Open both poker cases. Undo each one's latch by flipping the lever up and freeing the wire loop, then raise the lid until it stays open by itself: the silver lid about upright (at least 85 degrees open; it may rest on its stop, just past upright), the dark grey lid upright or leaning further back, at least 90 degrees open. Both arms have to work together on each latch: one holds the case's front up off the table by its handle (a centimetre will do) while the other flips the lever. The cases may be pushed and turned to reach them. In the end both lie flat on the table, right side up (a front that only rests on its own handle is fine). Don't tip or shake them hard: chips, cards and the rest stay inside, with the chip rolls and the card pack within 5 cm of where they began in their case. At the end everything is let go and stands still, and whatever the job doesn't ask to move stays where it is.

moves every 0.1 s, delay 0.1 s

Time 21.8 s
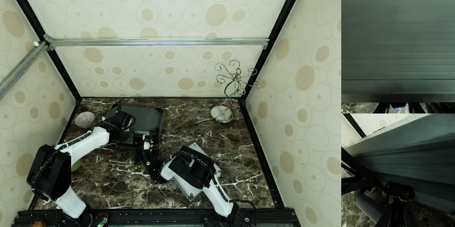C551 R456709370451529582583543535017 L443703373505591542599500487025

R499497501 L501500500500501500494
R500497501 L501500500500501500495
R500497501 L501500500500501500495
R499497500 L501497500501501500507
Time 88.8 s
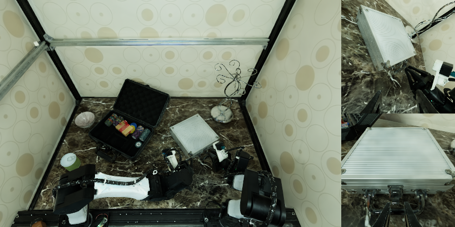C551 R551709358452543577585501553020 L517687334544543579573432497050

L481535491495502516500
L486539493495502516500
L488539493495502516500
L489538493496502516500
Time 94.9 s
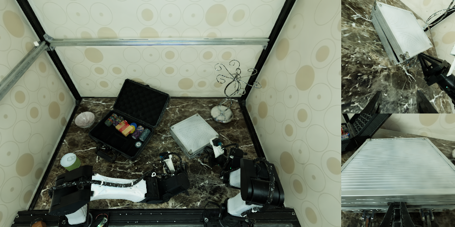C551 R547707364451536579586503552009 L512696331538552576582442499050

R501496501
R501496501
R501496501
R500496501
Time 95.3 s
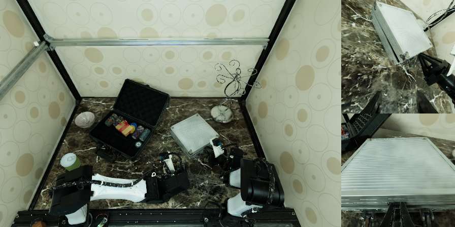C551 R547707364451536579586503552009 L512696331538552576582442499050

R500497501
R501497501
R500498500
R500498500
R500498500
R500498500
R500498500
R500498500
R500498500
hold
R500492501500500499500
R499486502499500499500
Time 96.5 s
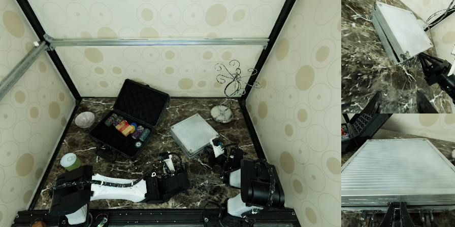C551 R547706364451535580586502551009 L512696331538552576582442499050

R498479504497500498500
R498478505494500498500
R496478507490500498500
R495478508489500498500
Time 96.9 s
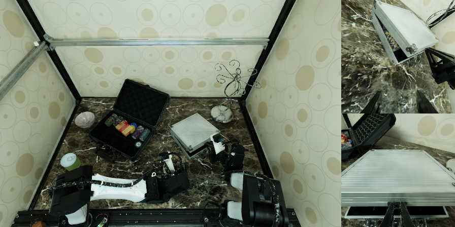C551 R546695366452534581585499552009 L512696331538552576582442499050

R494477510488500497500
R493476511487500497500
R491474514487501496500
R489473516487501496500
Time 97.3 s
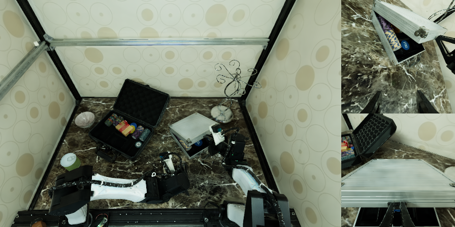C551 R543683371452540578585500553009 L512696331538552576582442499050

R488474519486501495500
R488474523486501495500
R485475527487501496500
R485477528487502496500
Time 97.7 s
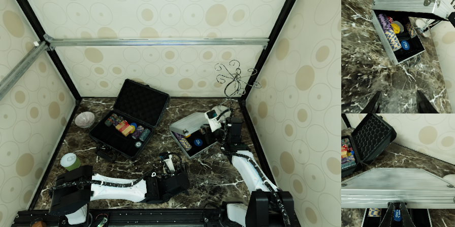C551 R538672380454548574585499553009 L512696331538552576582442499050

R484480530488502496500
R483482531488502496500
R483485533488502495500
R482488533488502495500
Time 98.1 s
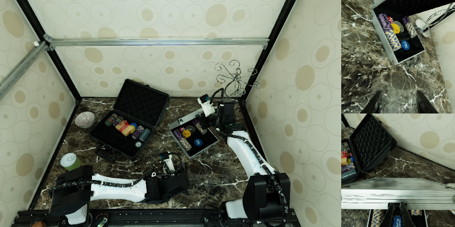C551 R531663391456556570585500553009 L512696331538552576582442499050

R482491533489502495500
R483494531490502496500
R484497530491502496500
R485499529491502496500
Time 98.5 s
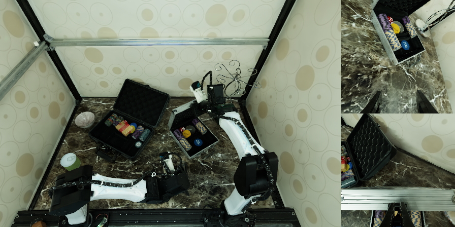C551 R524659402458562566585501553009 L512696331538552576582442499050

R486502527492502496500
R487503525492501496500
R490505521493501497500
R492506518493501497500
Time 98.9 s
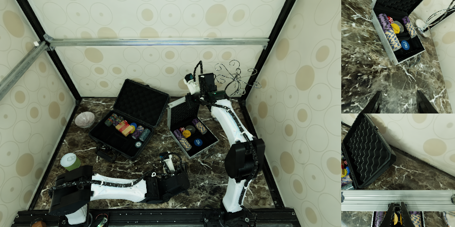C551 R518658411460567562585501553009 L512696331538552576582442499050

R496506510495501498500
R500506505496502498500
R502506501497502499514
R502505501497501499512
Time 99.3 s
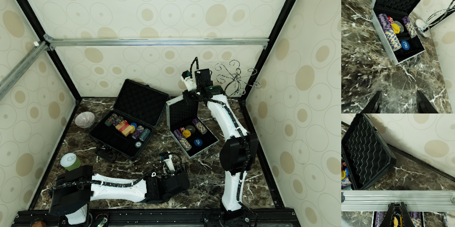C551 R517658414461568562585501552014 L512696331538552576582442499050

R501506500496501499507
R500509498495500499500
R501514497494500499500
R500520495492500499500
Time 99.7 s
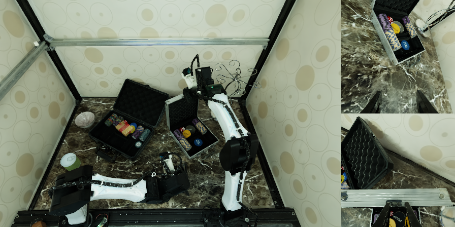C551 R518655415462566565586499551021 L512696331538552576582442499050

R500512497497500501500
R499499499502499503500
R498484501509499506500
R497468502514499509500
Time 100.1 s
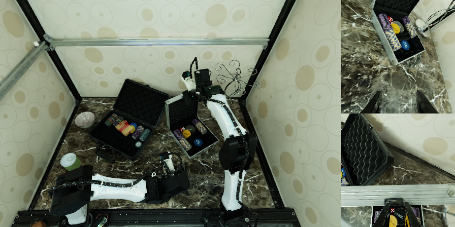C551 R518660415463569562586501551021 L512696331538552576582442499050

R498456497517499510528
R501447492517498510528
R512445475515498508516
R522447461513499506500
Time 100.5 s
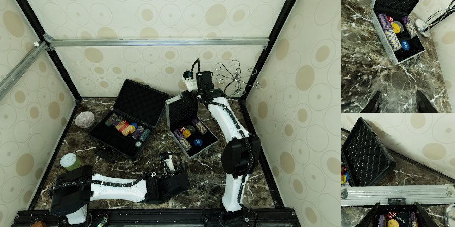C551 R518654413459562567586503551049 L512696331538552576582442499050

R530459447510499504500
R532468442508498503500
R520477460507497502500
R508484479506496501500
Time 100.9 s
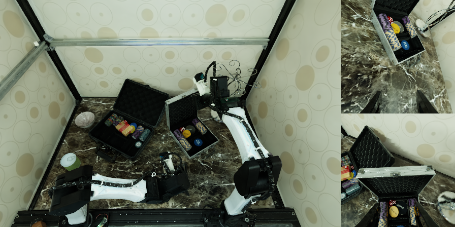C551 R529645396459557571588503548049 L512696331538552576582442499050

R498492493504496501500
R497498496502496500500
R497498496502497500500
R497497497503497500500
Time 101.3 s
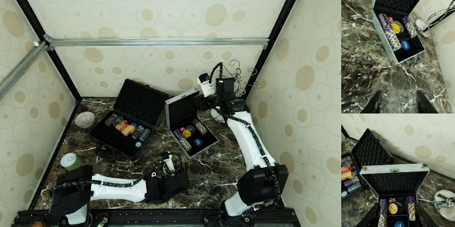C551 R530644395458556571587502549049 L512696331538552576582442499050

R498497497503497500500
R499494498503498501500
R499490499504499501500
R499489499504500501500
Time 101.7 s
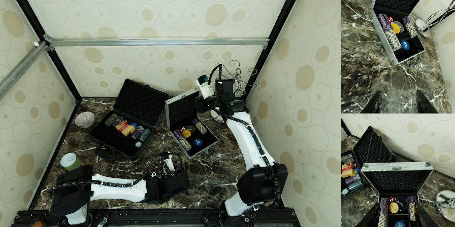C551 R529645395456556570586503552049 L512696331538552576582442499050

R500492499
R501497500
R501502500
R501504500
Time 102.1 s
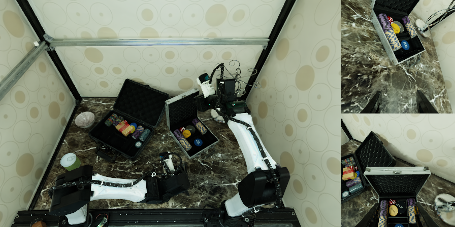C551 R529642394456553572586501552049 L512696331538552576582442499050

R500504500
R500502501
hold
R501501501
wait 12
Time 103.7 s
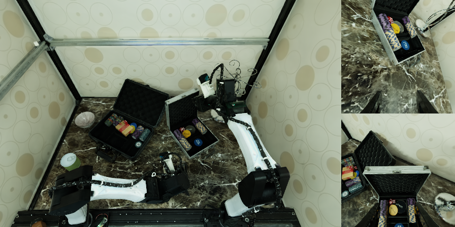C551 R529643395456553572586501551049 L512696331538552576582442499050

hold
hold
hold
hold
hold
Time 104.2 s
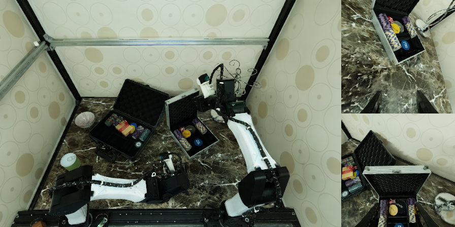C551 R529643395456554572586501551049 L512696331538552576582442499050

done
